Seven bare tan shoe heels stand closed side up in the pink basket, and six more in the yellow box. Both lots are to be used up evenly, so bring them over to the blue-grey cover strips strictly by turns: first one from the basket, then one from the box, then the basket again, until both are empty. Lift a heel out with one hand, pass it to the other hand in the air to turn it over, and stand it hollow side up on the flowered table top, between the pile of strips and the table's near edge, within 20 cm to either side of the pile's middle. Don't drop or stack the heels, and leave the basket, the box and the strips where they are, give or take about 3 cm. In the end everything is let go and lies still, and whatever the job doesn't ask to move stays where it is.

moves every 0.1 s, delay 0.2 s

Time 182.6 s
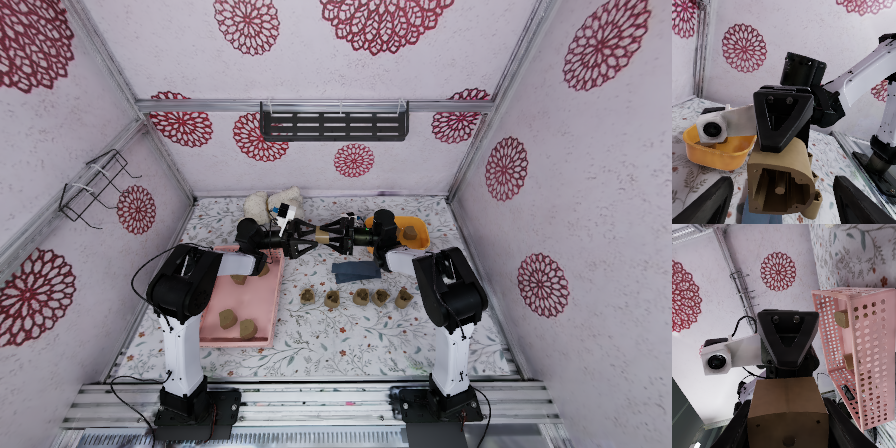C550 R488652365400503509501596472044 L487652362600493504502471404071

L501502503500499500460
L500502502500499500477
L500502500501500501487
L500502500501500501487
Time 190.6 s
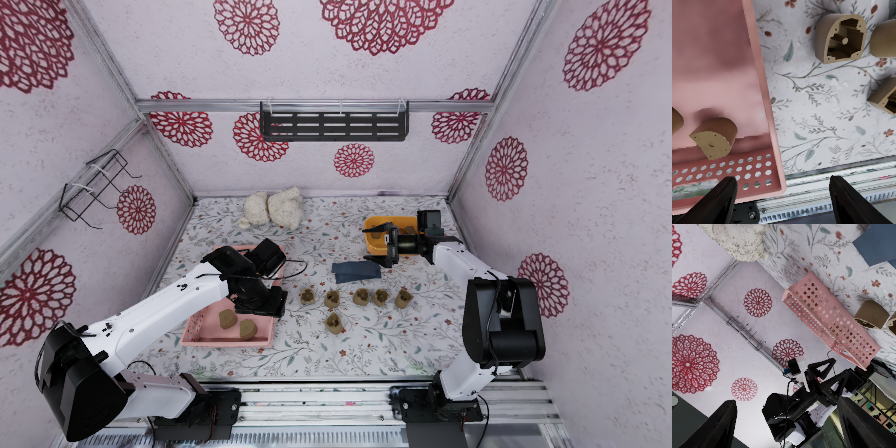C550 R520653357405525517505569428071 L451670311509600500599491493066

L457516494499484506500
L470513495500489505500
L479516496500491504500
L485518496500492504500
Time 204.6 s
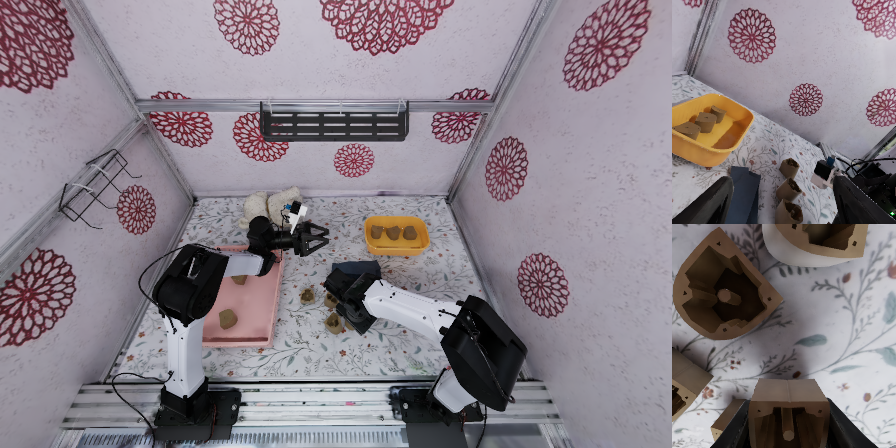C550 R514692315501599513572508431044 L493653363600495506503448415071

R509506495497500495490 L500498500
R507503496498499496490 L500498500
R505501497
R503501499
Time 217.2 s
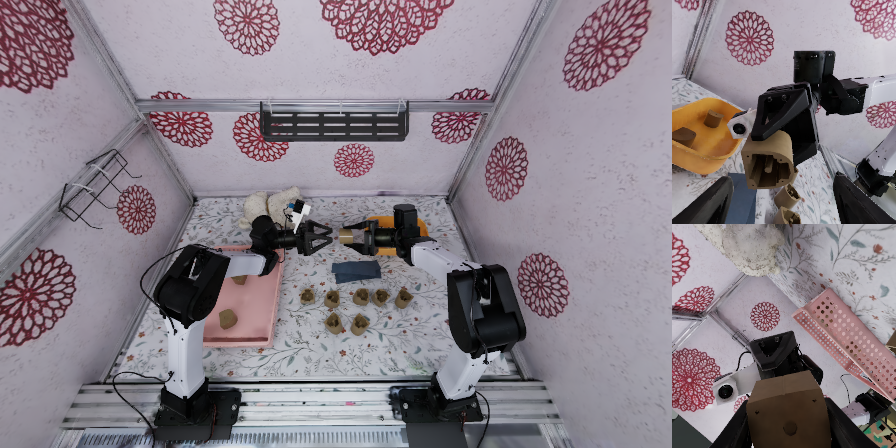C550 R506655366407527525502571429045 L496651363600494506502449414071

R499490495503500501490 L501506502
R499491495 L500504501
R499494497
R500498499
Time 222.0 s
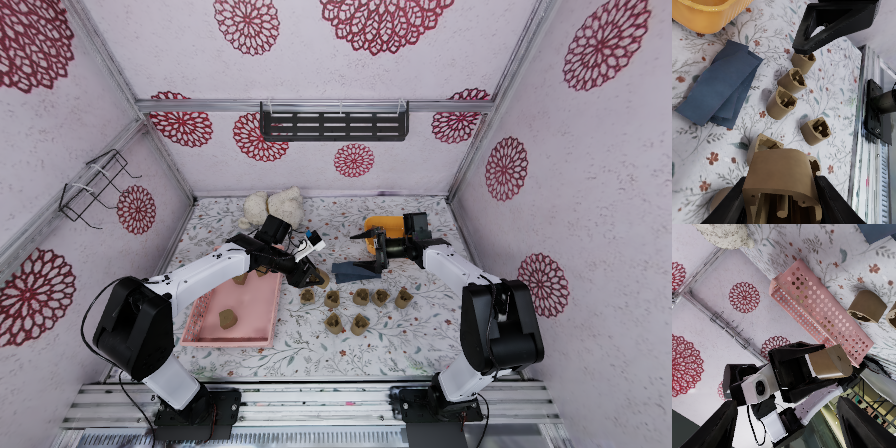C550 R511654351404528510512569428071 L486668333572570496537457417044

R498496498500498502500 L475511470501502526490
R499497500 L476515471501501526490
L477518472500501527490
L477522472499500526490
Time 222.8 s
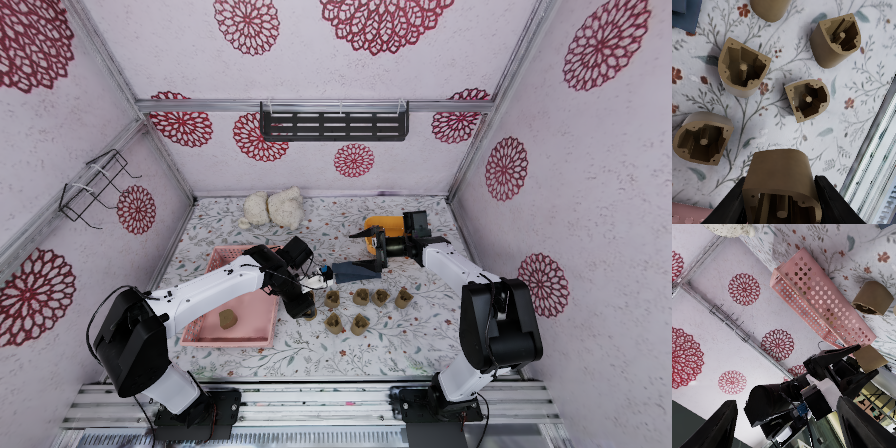C550 R511652351403525508512569429071 L480679315530595491543478412044

L491524494497495510490
L495519499497495506490
L498518500497495504490
L499516500497496503490
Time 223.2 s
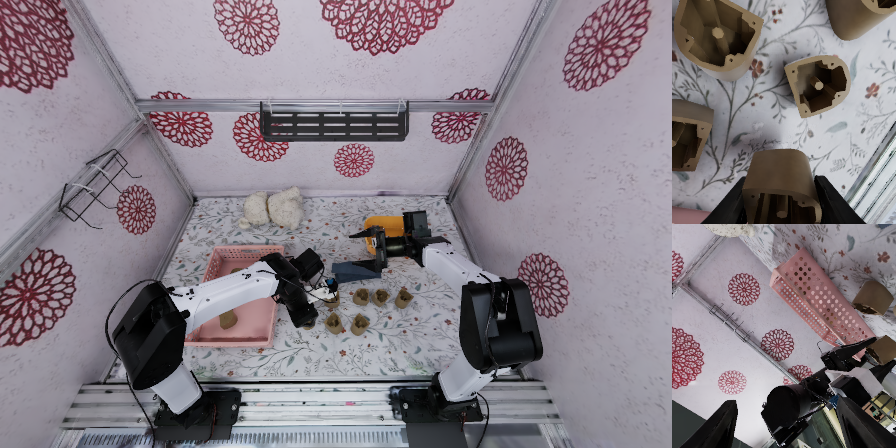C550 R511652351403525508512569429071 L479687313520597489545481413043

L500511500498496502490
L499509499498496502490
L498509498497496503490
L497509497497496503490
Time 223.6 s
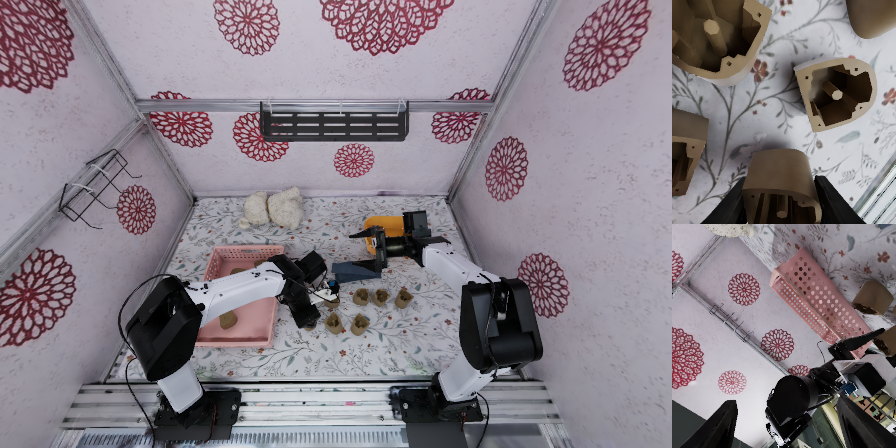C550 R511652351403525508512569429071 L480691314518598488546480413043

L497509497497497503490
L497506497498497503490
L497504497498497502490
L497501498498497502490
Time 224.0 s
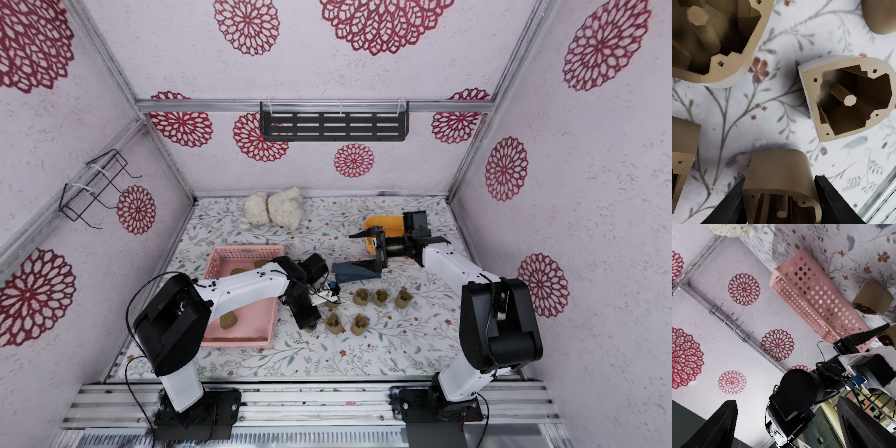C550 R511652351403525508512569429071 L480694313516598486546480414043

L497500498499496501490
L497500498499496501490
L497500498499496501490
L497500498499497502490
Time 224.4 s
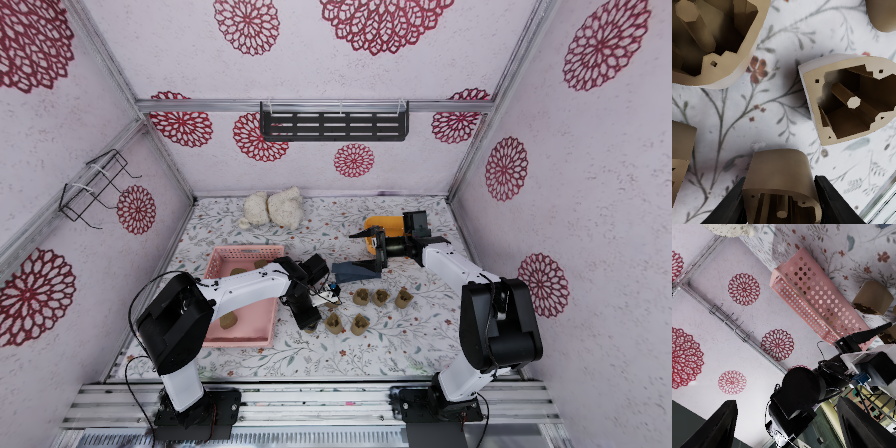C550 R511652351403525508512569429071 L480695313516598485547480414043

L497500498
L497500498
L497500498
L497500498
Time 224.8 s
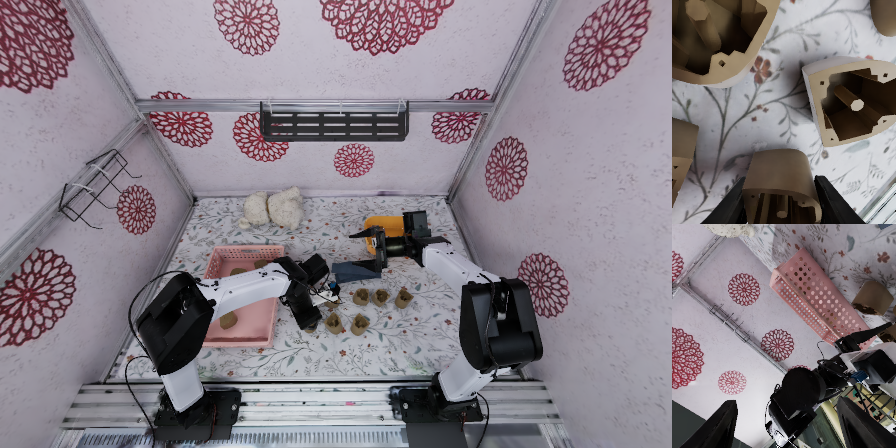C550 R511652351403525508512569429071 L480695313516598485549480415043

L498500498
L498500499
hold
hold
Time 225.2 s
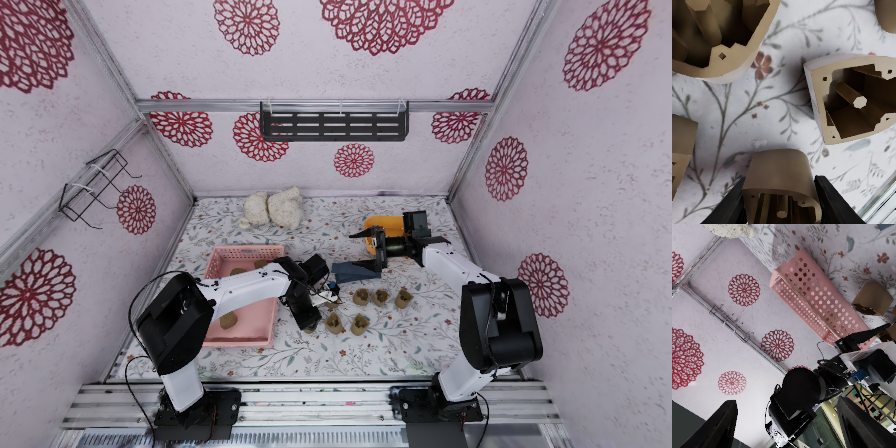C550 R511652351404525508512569429071 L479695313515598485550480416043

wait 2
L498505498499500500507
L497510497498500501500
L497506497499500500516
L499501498500500499516
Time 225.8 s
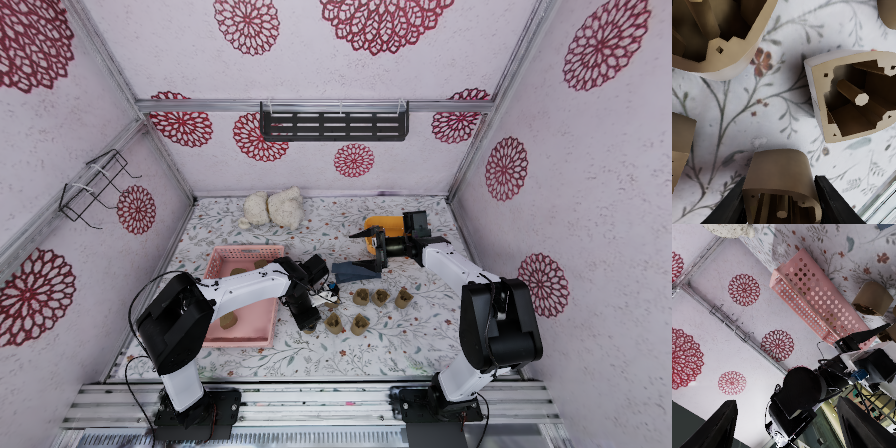C550 R511652351404525508512569429071 L478696312514598484550479416044

L500494503501500498510
L503487509503499496500
L503477510504499495500
L502468510506499493500
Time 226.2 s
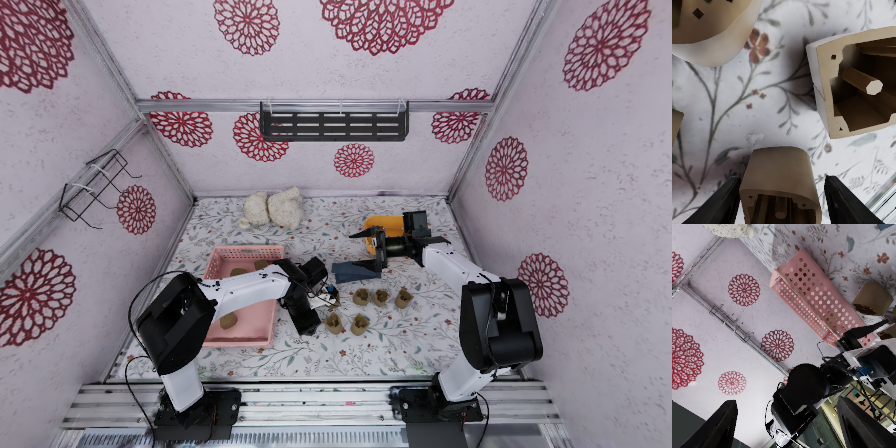C550 R511652351404525508512569429071 L477696312513598483550479416059

L500459510507499492500
L498455509507500492500
L492454508506501495509
L486454508504502498509
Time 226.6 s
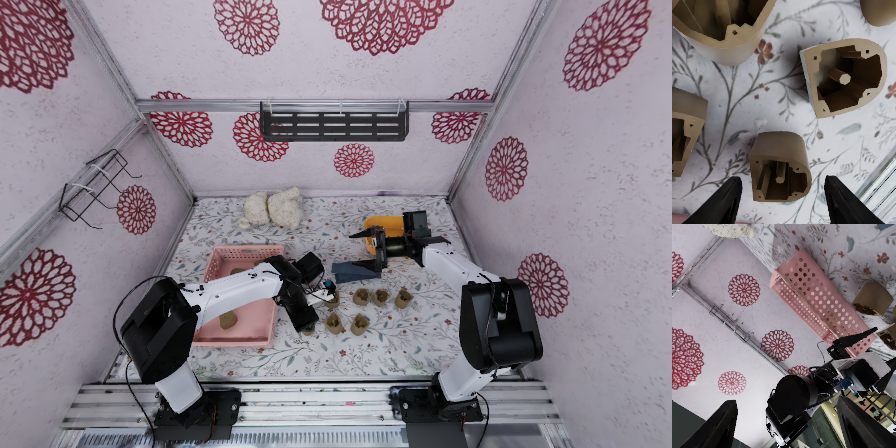C550 R511652351404525508512569429071 L477687313518598489550481416059

L476462505503503501505
L466469503502504503500
L459476501502504503500
L458478503503505502500
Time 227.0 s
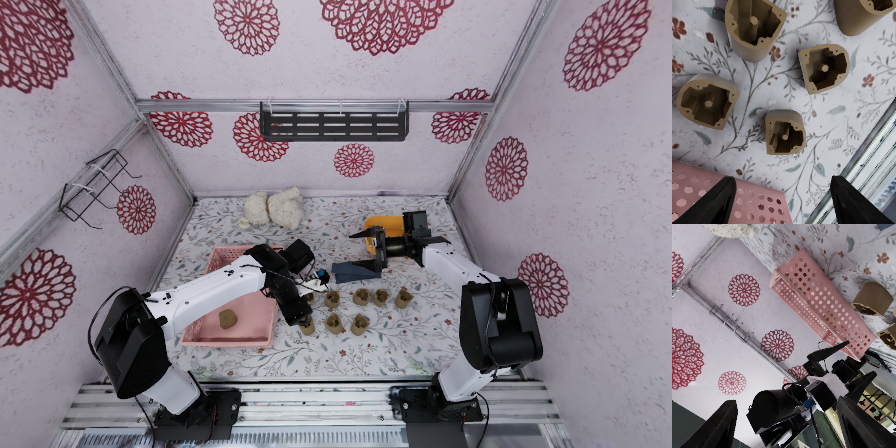C550 R511652351404525508512569429071 L471676314519598492550483415068

L457482503504505502500
L456487500503506502500
L455492499503506503500
L455494499503507503500
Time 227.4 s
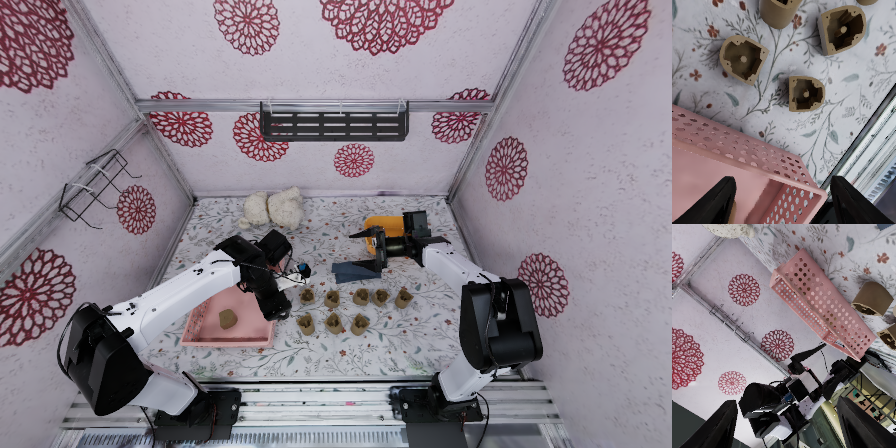C550 R511652351404525508512569429071 L458669315517598495549487414068

L455496500503507503500
L456497500503507502500
L456500502504507502500
L457502504505508502500
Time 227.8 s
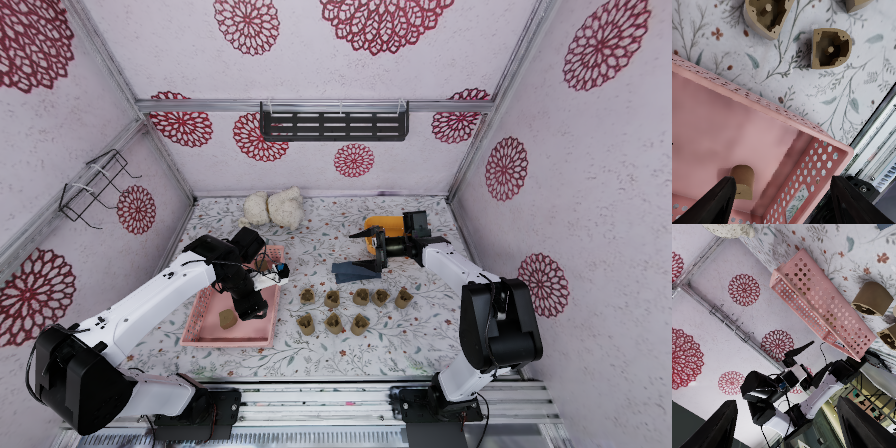C550 R511652351404525508512569429071 L443668315514599497548490413068

L458506504506508502500
L459508504506508502500
L460513505506508502500
L464515507507508502500
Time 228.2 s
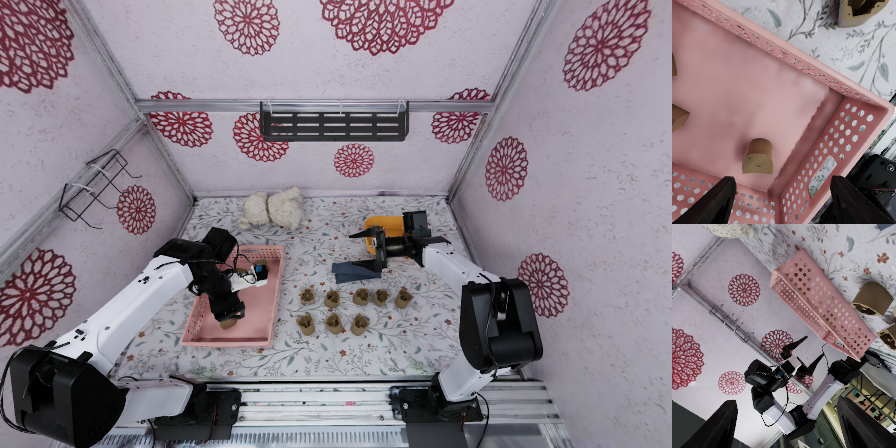C550 R511652351404525508512569429071 L429670315512599499546494412068

L476513507506508502500
L484515507505507502500
L489515507504506501500
L490517505503505501500
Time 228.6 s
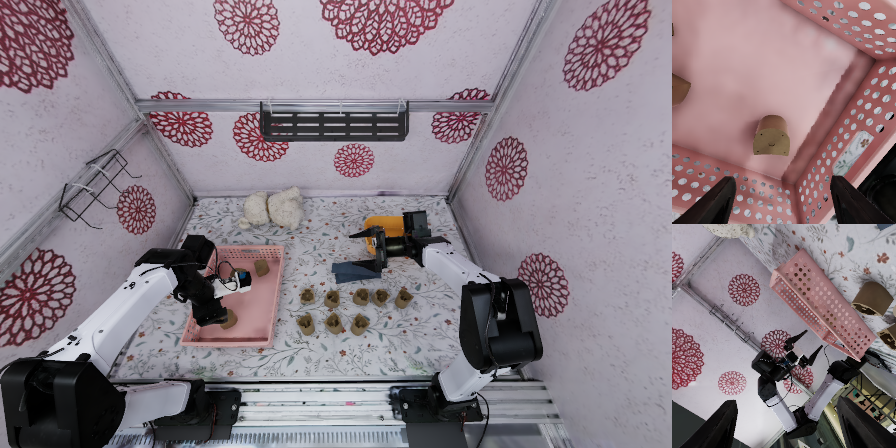C550 R511652351404525508512569429071 L419674315509600501542497410068

L491516505503504501500
L493514506503503500500
L494510506503502500500
L497508507503502500500
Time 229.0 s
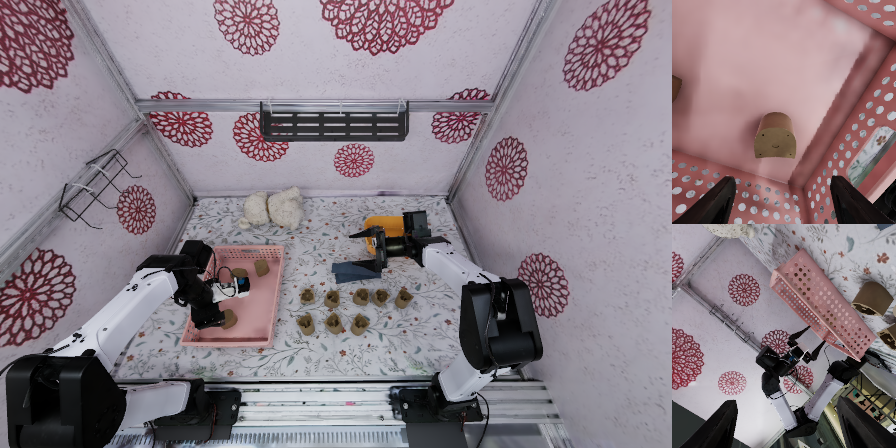C550 R511652351404525508512569429071 L417680314508600501540498408068

L499509506502502500500
L501510505
L501512504502502500500
L502511504
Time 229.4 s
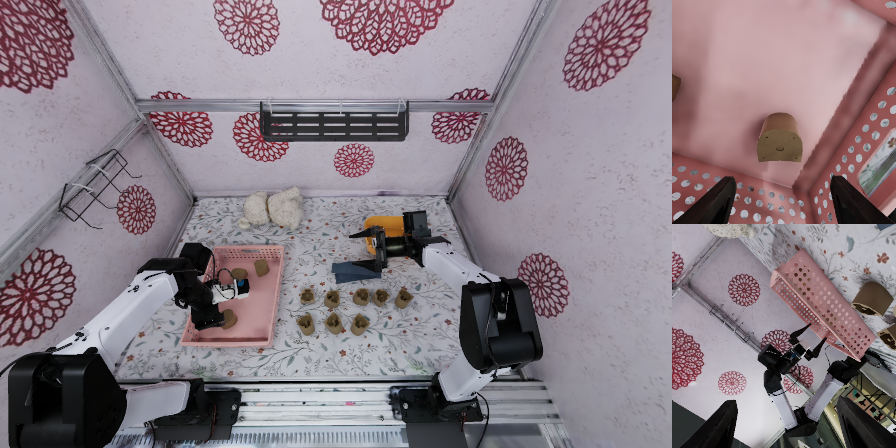C550 R511652351404525508512569429071 L416682315508600503539499408068

L501508504
L501504505
L501502505
L501502503
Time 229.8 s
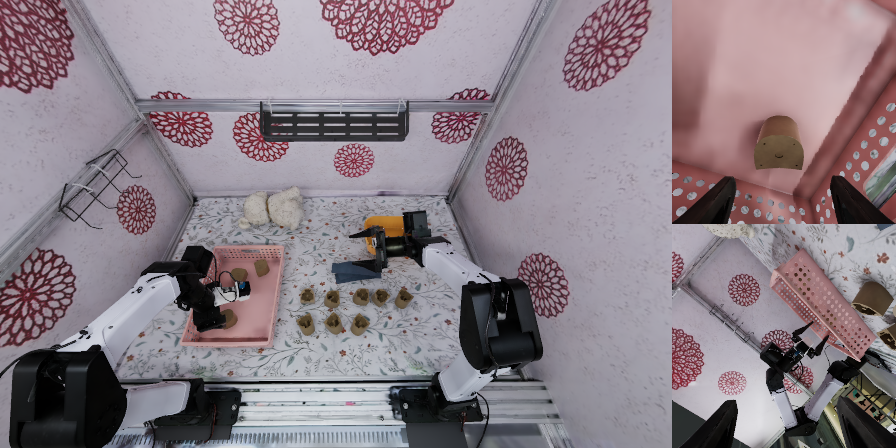C550 R511652351404525508512569429071 L416684315508600504539500408068

L501502503
L501502502
L501502501
hold
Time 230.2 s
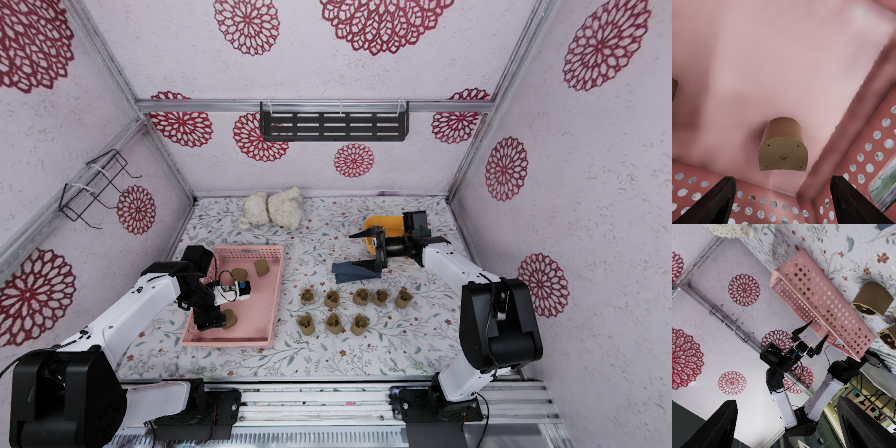C550 R511652351404525508512569429071 L416684316508600504538501408068

hold
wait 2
L501510501
L501519503
L501524502500501499500
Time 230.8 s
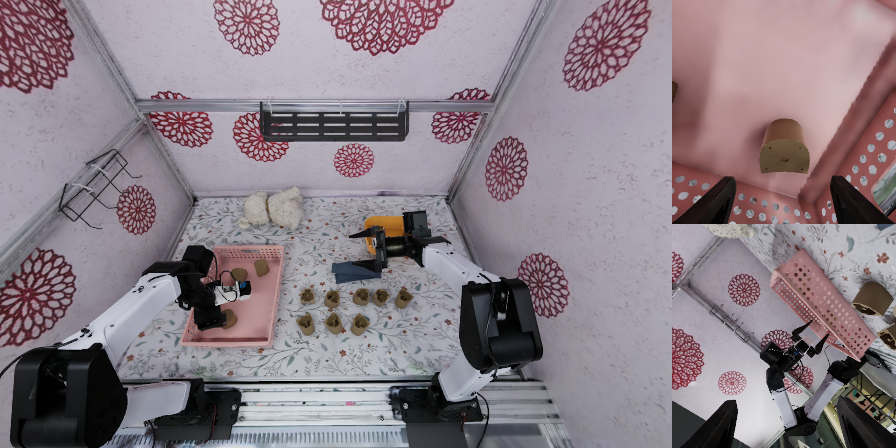C550 R511652351404525508512569429071 L416685316508600505538501407068

L500522505
L500519505503501499492
L500519505503500499492
L501517503502500499487
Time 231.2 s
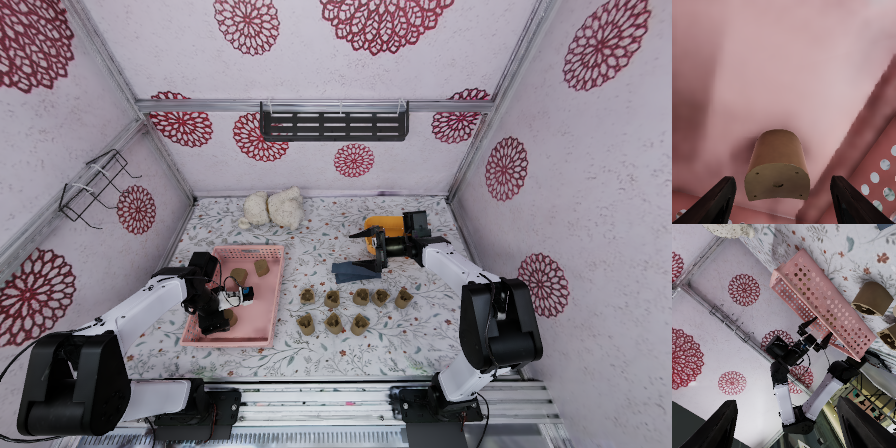C550 R511652351404525508512569429071 L416693315508600502537499407064

L501513502501499499492
L500507503501499499474
L500503502501499499478
L500497504501499499486
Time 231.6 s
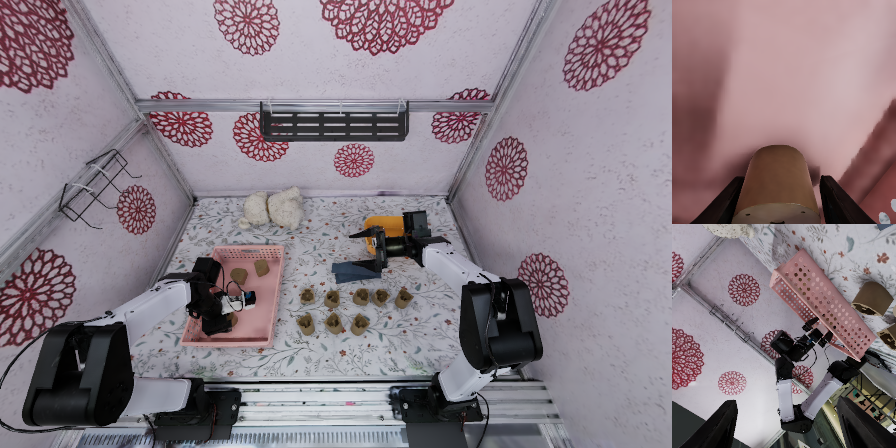C550 R511652351404525508512569429071 L416698314508600502536499407045

L501493505502499499486
L501482504505499499486
L500470501507499499490
L503458501510500498490
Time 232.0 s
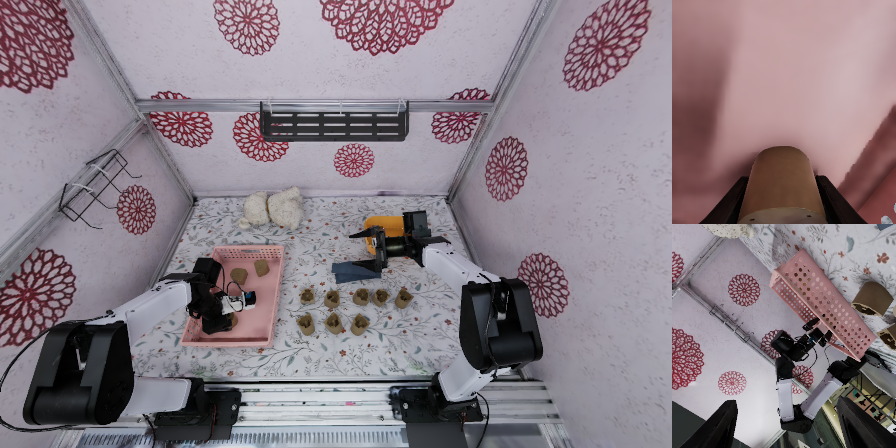C550 R511652351404525508512569429071 L416697314508600503536500407045

L506452501512501497490
L519457504507499489490
L531463506501498482490
L529474506497497483490
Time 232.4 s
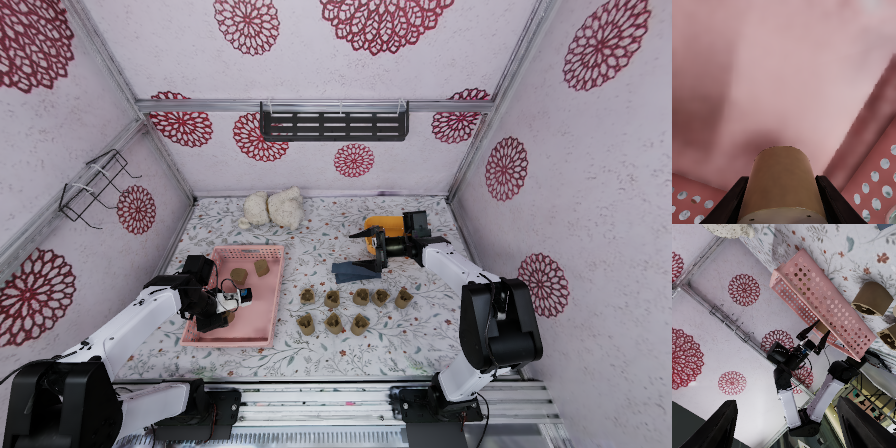C550 R511652351404525508512569429071 L417686315509599514536510407045

L533476508496495479490
L537475509496493476490
L530478509498493480490
L534475513499493478490
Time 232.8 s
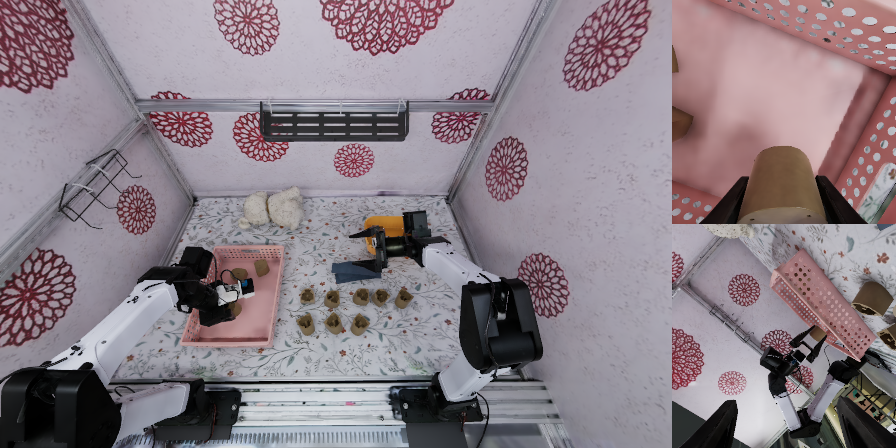C550 R511652351404525508512569429071 L425680317526596511538501408045

L537473516500492475490
L531476516500493479490
L534474518501493477490
L538471519500493474490
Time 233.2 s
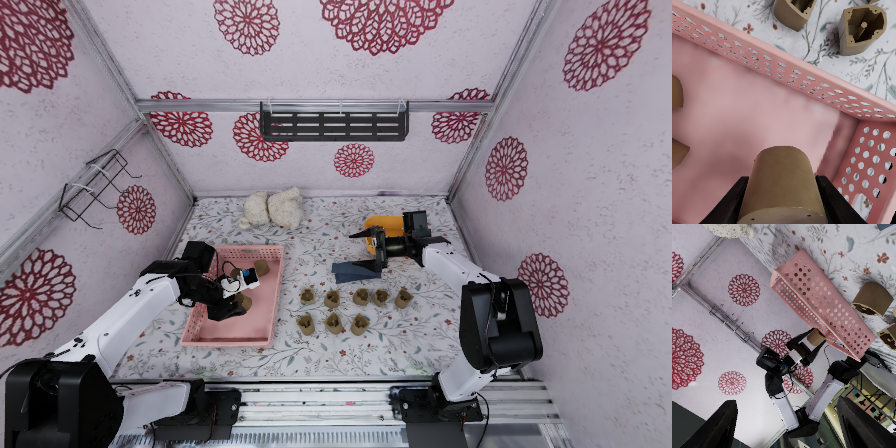C550 R511652351404525508512569429071 L434676320543590512543492410045

L543471520499492471490
L546471520498492469490
L546470519498492468490
L546470518498492468490
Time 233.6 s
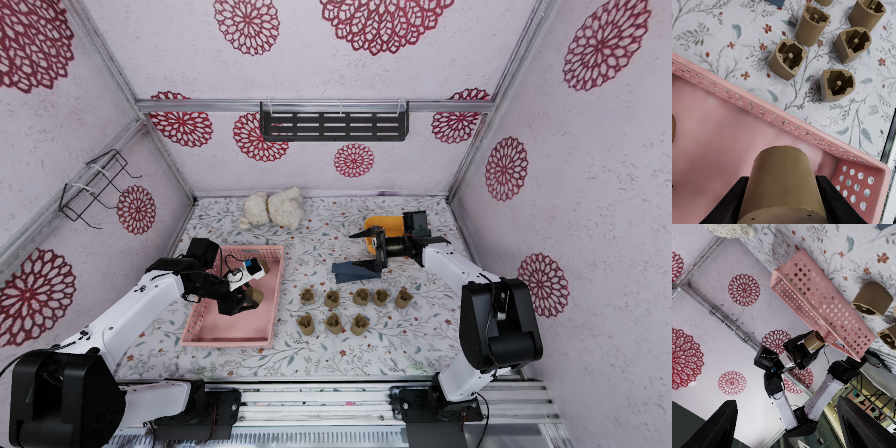C550 R511652351404525508512569429071 L444672323560579513545480413045

L545471515496492469490
L545471515496492469490
L544469517497492469490
L543468519497491469490
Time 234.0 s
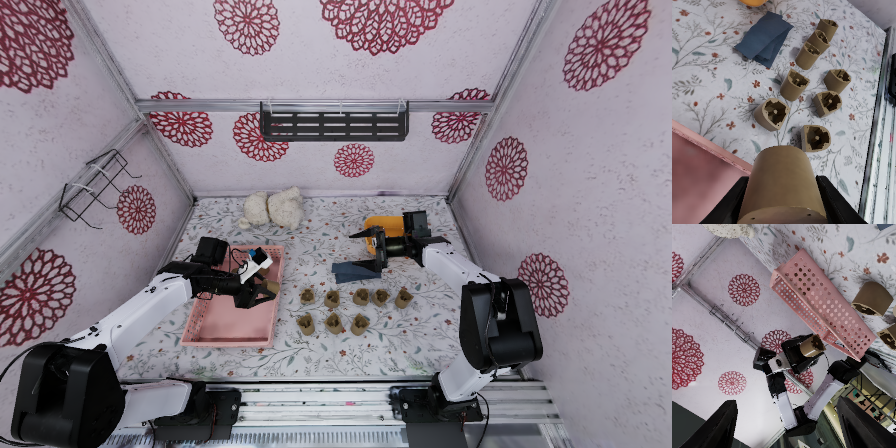C550 R511652351404525508512569429071 L457668327577561515545464418045

R495500493500498500500 L542465522499490469490
R491500487500497501500 L542462525500489469490
R484500486500494500500 L542460525501489468490
R482497488501493500500 L540458525502490468490
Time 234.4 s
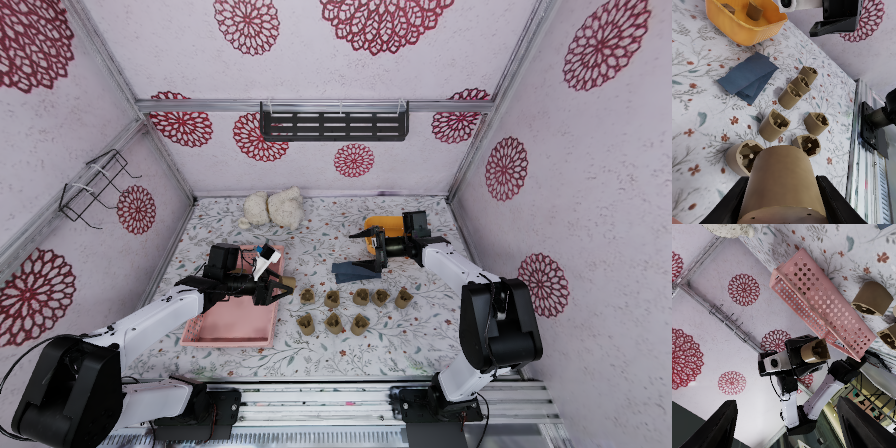C550 R510653350403525507513568428071 L469666330589542520542448425045

R486492494503494501500 L528459522504491474490
R488492496504496501500 L523458521505491476490
R490494495505497501500 L520459518505492478490
R489495494505498500500 L520466515503493480490
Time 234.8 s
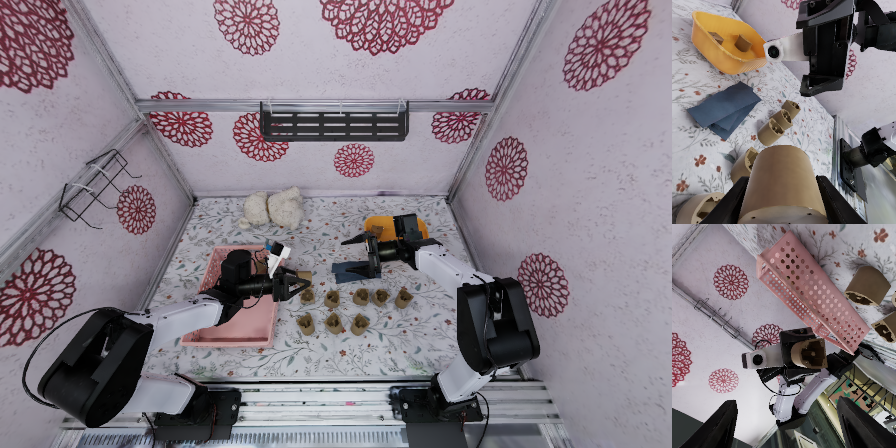C550 R505654346403526501517567428071 L480662334594523525534436431045

R491495494504498500500 L516471512502494482490
R495495497504500500500 L509473510504494486490
R496493499504500500500 L506474510504494487490
R495493500504500501500 L505476510504494489490
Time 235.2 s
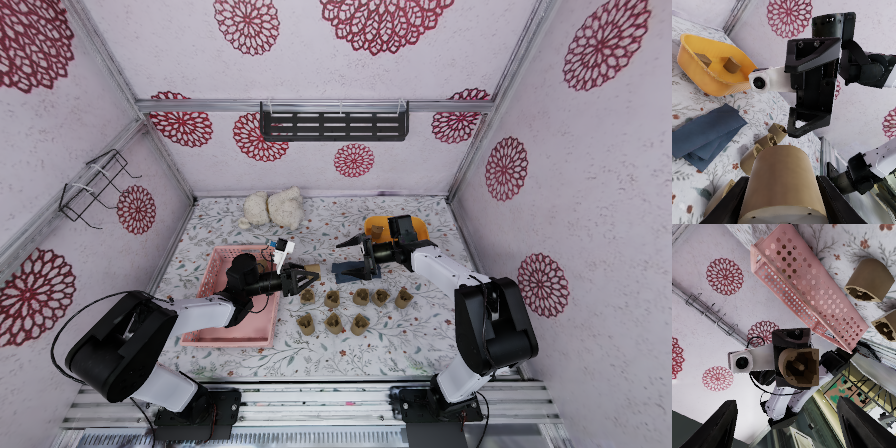C550 R502654344403526498520568429071 L486659336595511528527430434045

R493492500503500501500 L506479511503495489490
R493492500503500501500 L506480511503495489490
R493493500 L506479511503495489490
R494494501 L506476511504495489490
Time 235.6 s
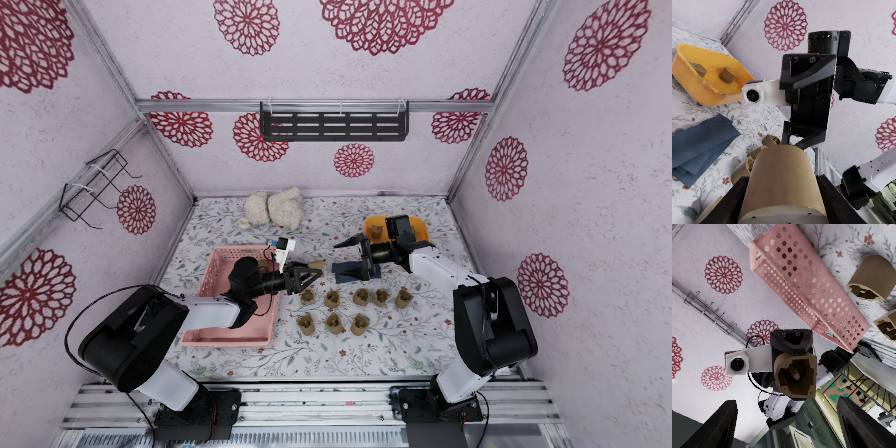C550 R500654344403525497520568429071 L488658337595505531525428436045

R496494501 L504475509506496491490
R498494501 L501476509506497492490
R500495501 L500477509507497494490
R500495501 L500478508506498494490
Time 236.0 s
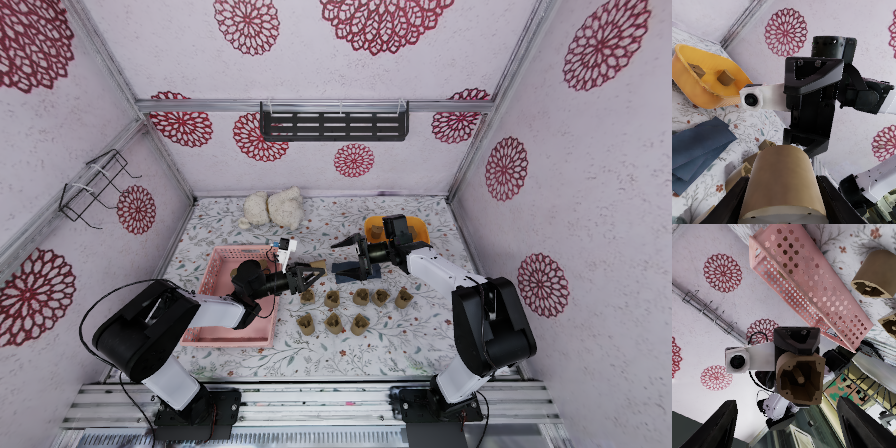C550 R498654343403525497520568429071 L490658338594502533523426437045

R500495501 L500479508506497495490
R500495501 L500479508506497495490
R500495500 L500482507506498495490
R500495500 L500487504504499497490
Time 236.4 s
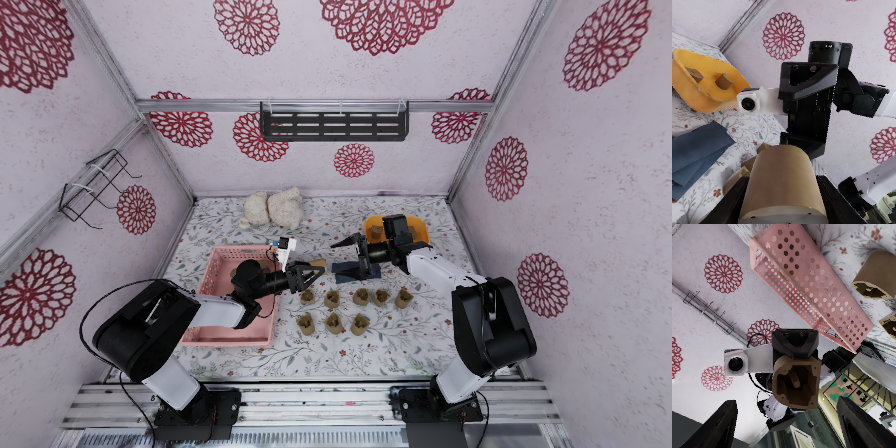C550 R498654344403525497520568429071 L490655339594498534522427435045

R500495500 L500493502
R500497500
hold
hold
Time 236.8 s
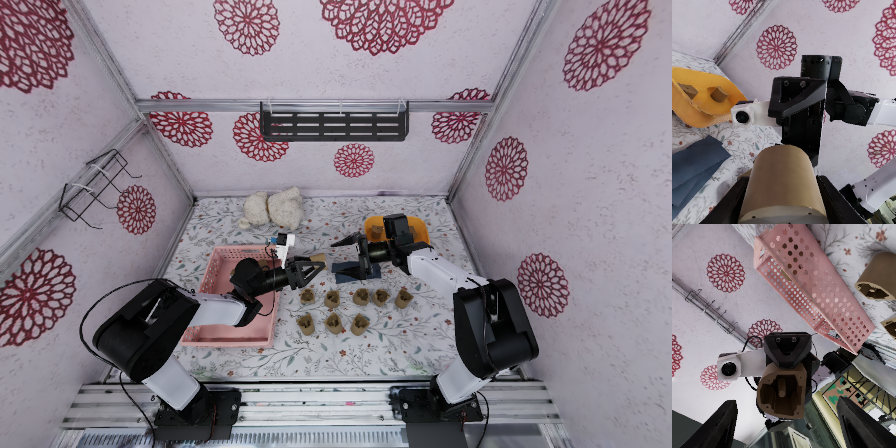C550 R499653344403525498519570431071 L490652340594495534521428433045

hold
R491497501502501500500
R482494503504501500500
R474494499503501500500
R471495496501501501500
R478498495498501501500
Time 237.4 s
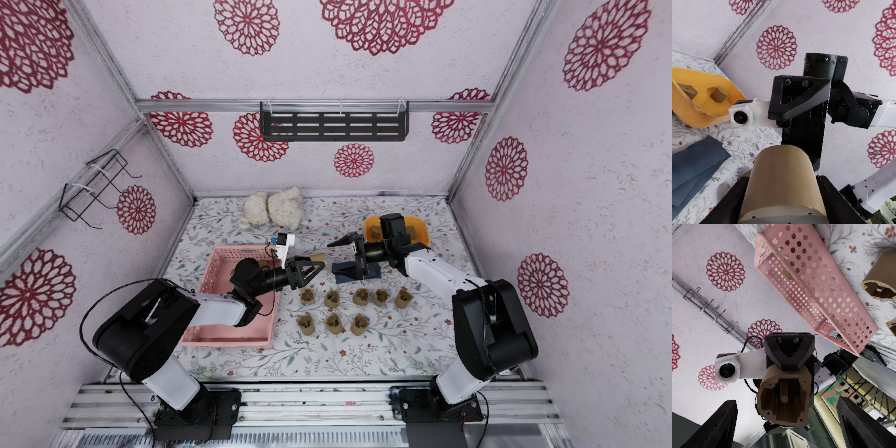C550 R494652343403525498520571433071 L490652340594495534521429433045

R485500496497501500500
R494500501498502500460
R498500503499502500460
R500500503499502500478
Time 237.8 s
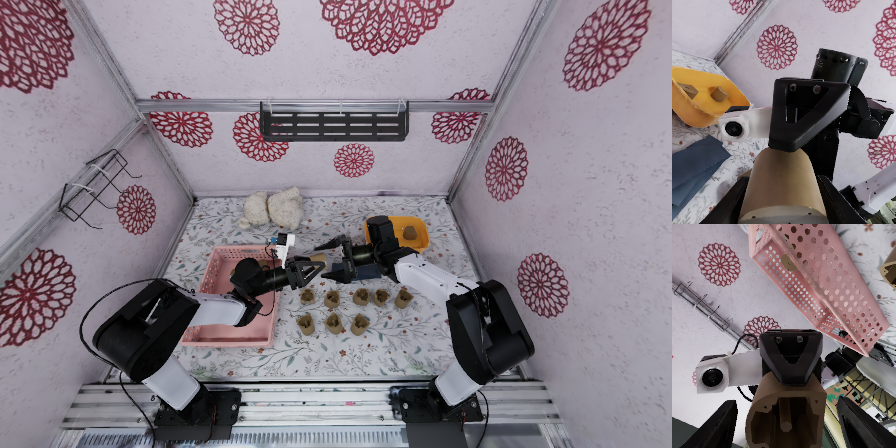C550 R487651340403525497520570431052 L490652340594496534521428434045

R500500502500501500487
R500500502500501500487
R500500502500501500487
R500500502 L496500497501500500528
R500500502 L492500494501501500528
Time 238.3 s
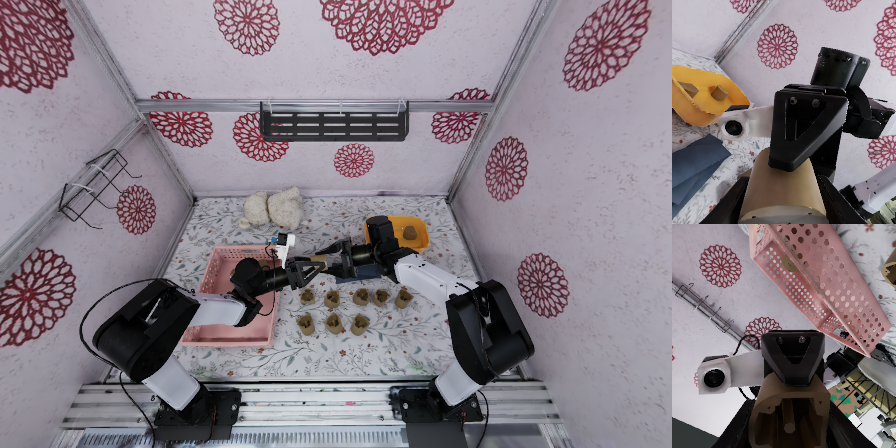C550 R487651340403525497520570431044 L490653340594496534521428434045

R508499503499501498490 L486500491501501500520
R516499504497500496490 L480501489
R527502500502499491490 L478503490
R536502497508498486490 L479504492499502500500
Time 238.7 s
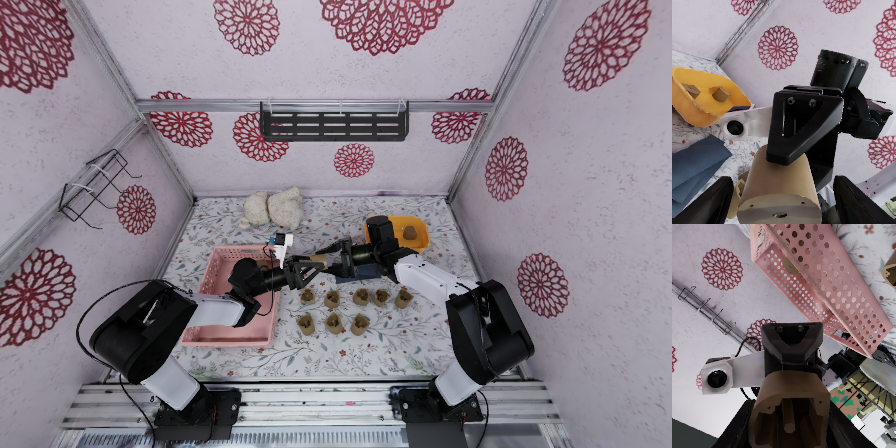C550 R488652341404527498520568429044 L487652339594496535522428434072

R540507487512496482490 L494505504498506501500
R540511479514494479490 L508505514498509501500
R540518472514493477490 L518504522498513501500
R540523469513492476490 L520508525497515502500
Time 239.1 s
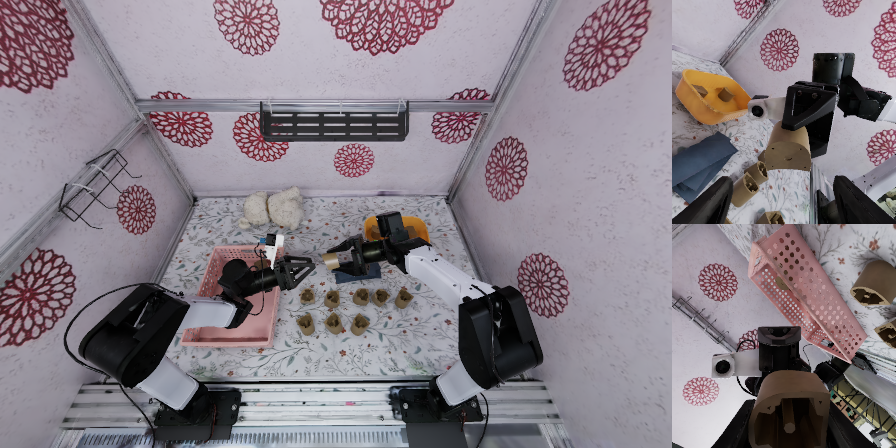C550 R498652341408540502530572437044 L484651341594495533520429432072

R540522471514491477490 L518510522495517502500
R539521473515491477490 L517511520495518502500
R539522473515492477490 L514510511495516502500
R538522473515492477490 L511510503496513502500
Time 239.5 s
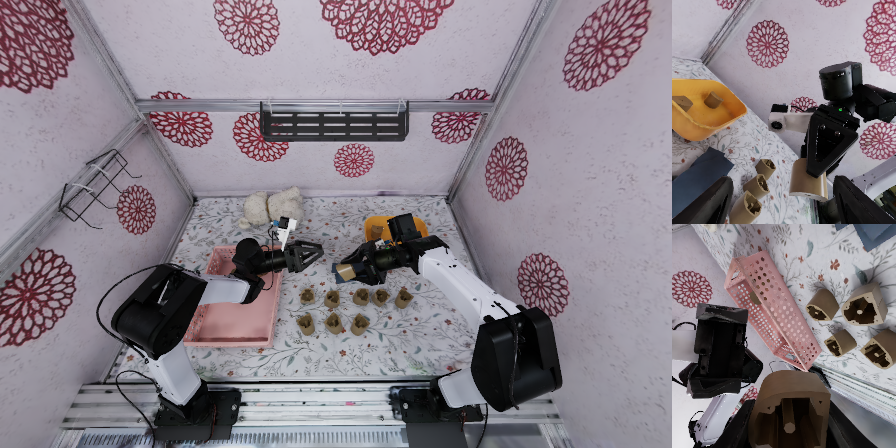C550 R509656335418557506548574453044 L491649351598494519510431429072

R537522474515492477490 L505511496496509502500
R537522477515492477490 L502511496496506502500
R534523478515492477490 L501513497495504502500
R532523479515492478490 L500512498496502502500
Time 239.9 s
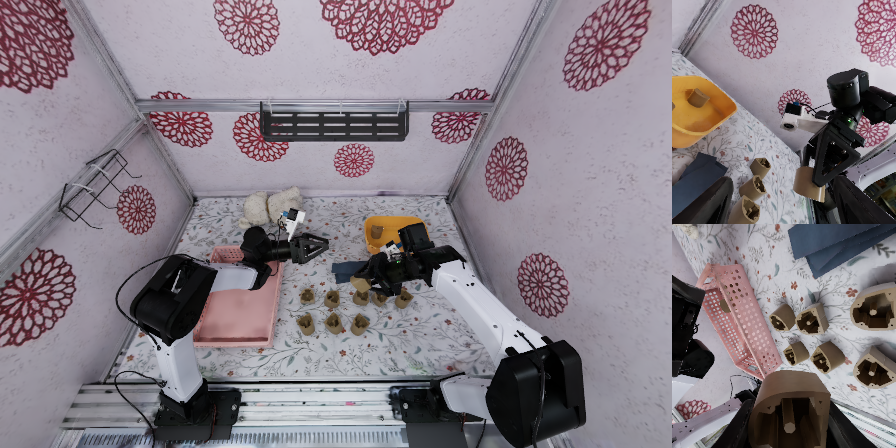C550 R519660328431571515565570470044 L493649353599494510503431428072

R531524480515493477490 L500512499496502502500
R531525481516493477490 L500512500496501502500
R530527485517494477490 L500511500496501501500
R528527488517493477490 L500507500
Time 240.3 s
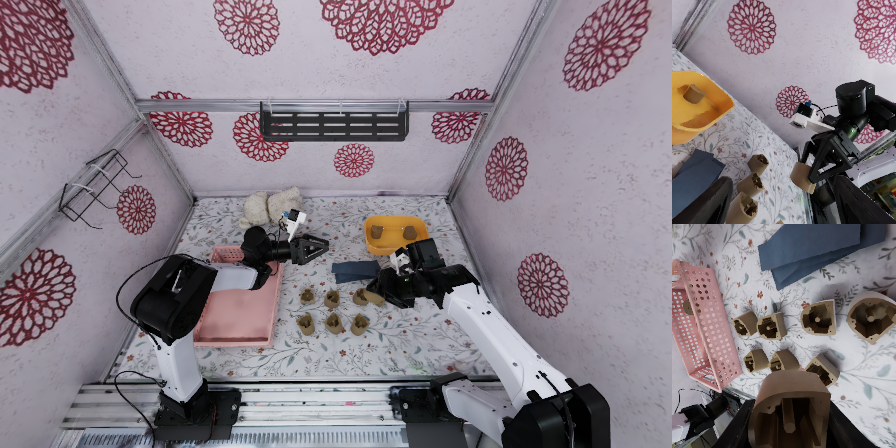C550 R528666322446580526580559485044 L494650352600495508503430429072

R522528492517494477490 L500503500
R519529494518494478490
R512533495515494481490
R508533497512495484490
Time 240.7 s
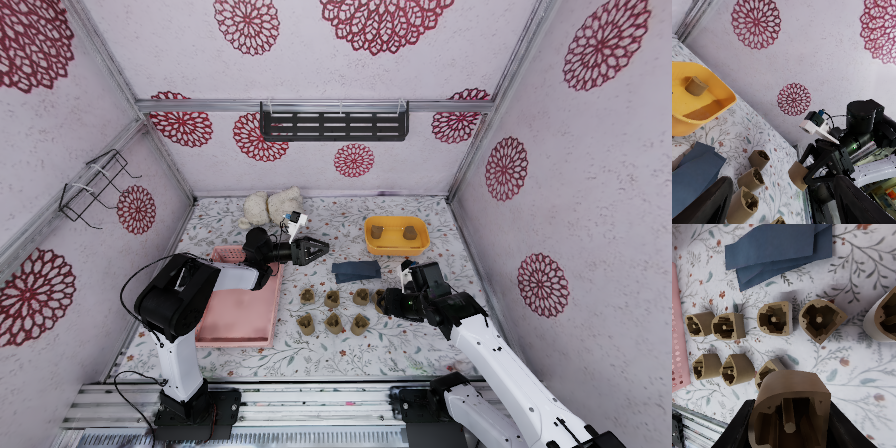C550 R535676316462584539591541501044 L494652352600496508503427431072

R504523501508496489490
R503519503503498492490
R502516504500499494490
R500519501496498495490
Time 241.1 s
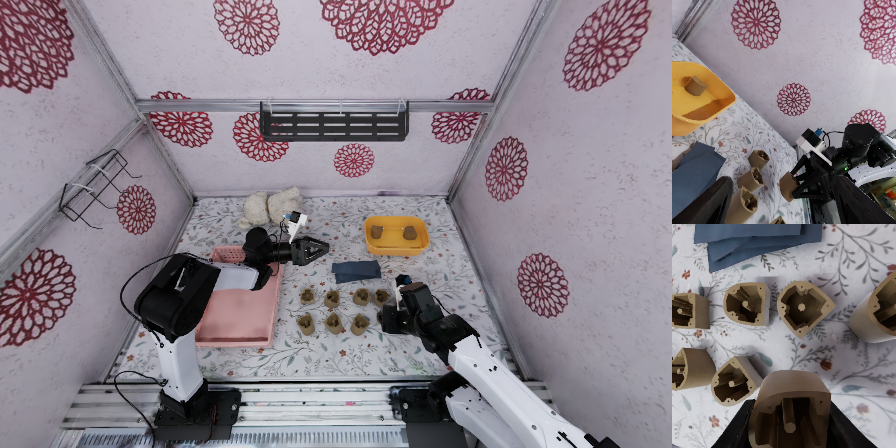C550 R536684315469585543595532506044 L494652352600496508503428431072

R500520498494498496490
R500517497495498497490
R500515497496498497490
R500512496496498497490
